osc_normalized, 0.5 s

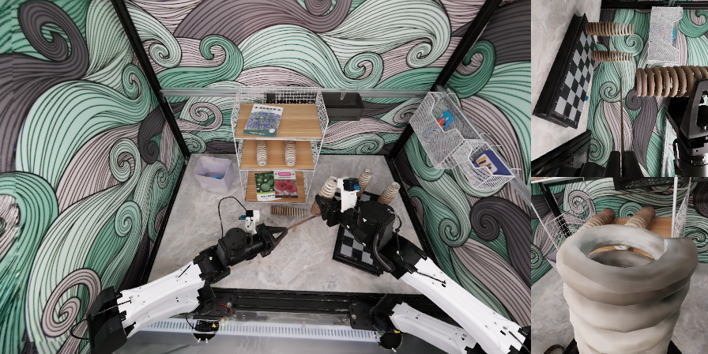R 282 -83 321, 82 52 -25, 48 -85 -20, 47. L 193 40 239, 54 -82 -17, 11 -13 99, 3. Camera -101 60 897, 61 7 -79, 8 -100 -2

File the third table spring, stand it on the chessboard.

[0.000, 0.000, 0.000, 0.000, 0.000, 0.000, 0.53, 0.003, -0.005, 0.053, -0.005, -0.005, -0.003, 1.00]
